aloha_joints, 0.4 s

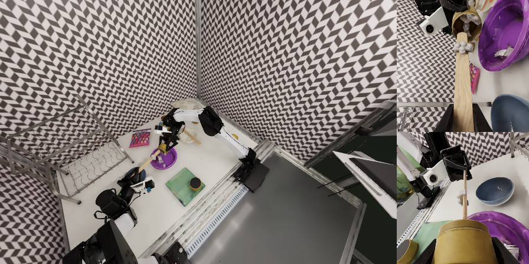R joints 17 147 126 -84 -76 -78, 396 -10 128, -34 91 -23, 87 21 -45, 62. L joints -3 95 27 55 46 87, 370 164 139, 64 -75 -16, -28 -3 -96, 19. Camera -33 141 765, 45 -45 -77, -71 -71 0
[-0.058, 1.656, 0.475, 0.954, 0.808, 1.525, 0.20, 0.301, 2.566, 2.207, -1.465, -1.334, -1.369, 0.65]

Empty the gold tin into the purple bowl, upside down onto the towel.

[-0.013, 1.774, 0.389, 1.295, 0.847, 1.467, 0.00, 0.280, 2.556, 2.193, -1.440, -1.317, -1.364, 0.23]
